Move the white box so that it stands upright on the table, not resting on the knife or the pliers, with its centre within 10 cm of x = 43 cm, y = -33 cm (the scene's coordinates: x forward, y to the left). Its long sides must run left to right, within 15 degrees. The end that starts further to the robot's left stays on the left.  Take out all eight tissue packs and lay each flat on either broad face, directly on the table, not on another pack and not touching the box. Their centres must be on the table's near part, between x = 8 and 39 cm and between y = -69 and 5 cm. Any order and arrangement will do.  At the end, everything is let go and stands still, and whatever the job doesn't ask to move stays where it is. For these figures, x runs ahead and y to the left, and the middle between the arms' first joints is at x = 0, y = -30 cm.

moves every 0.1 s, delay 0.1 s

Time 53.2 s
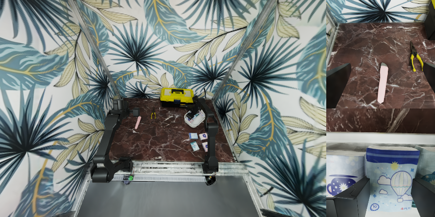C552 R578716390496600503574502568043 L436652364503564577600498498086

R500489500
R499489500501499500500
R500487500502500500500
R500484501503500500500
R500484501
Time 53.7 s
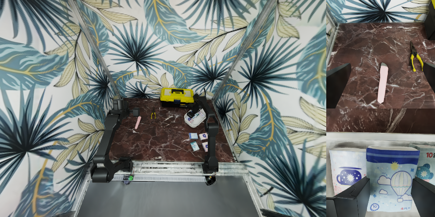C552 R578710390495600504574500568043 L436652364503564577600498498086

R500485501502500500500
R499485500502500500500
R499485500503500500500
R499484500
R500484500502500500500
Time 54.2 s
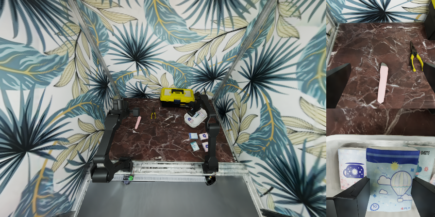C552 R578702391495600508574498568043 L436652364503564577600498498086

R500485500502500501500
R500492500
R501497501
hold
hold
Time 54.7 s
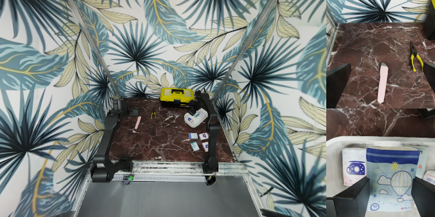C552 R578698391495599510574497568043 L436652364503564577600498498086

hold
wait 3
R498500498
R492499495500502500500
R486500489499505500500
R479499484499507500500
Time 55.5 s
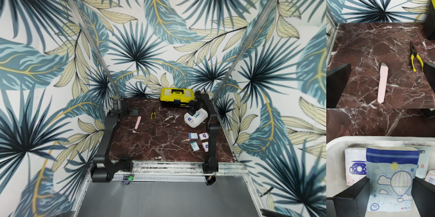C552 R576698389495599510575498567043 L436652364503564577600498498086

R475499478499508501500
R472500473499509501500
R470501467498511501500
R471503462498512500500
R473505457498513500500
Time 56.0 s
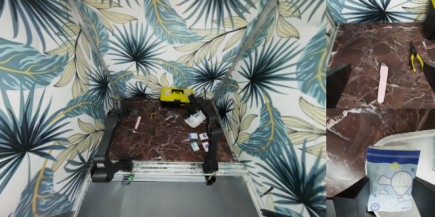C552 R563698376496600508584500554044 L436652364503564577600498498086

R475507455498513500500
R479509453499513500500
R483510454499512500500
R487511455499511500500
R491511458499511500500
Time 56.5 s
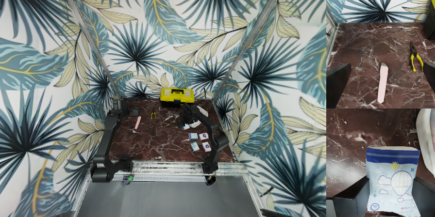C552 R552701353498600506594500534044 L436652364503564577600498498086

R495511463500510500500
R498510470500508500500
R499508478500506500500
R499504488500503500500
R500501495
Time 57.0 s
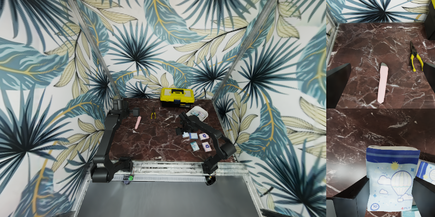C552 R550705338499600506598500522044 L436652364503564577600498498086

hold
hold
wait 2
R501507500
R501513500
R500516500
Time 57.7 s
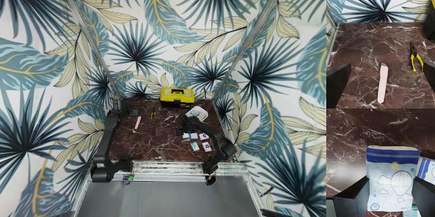C552 R550707337499600506598500521044 L436652364503564577600498498086

R499515500
R500515500
R500515499
R500515500
R500512500
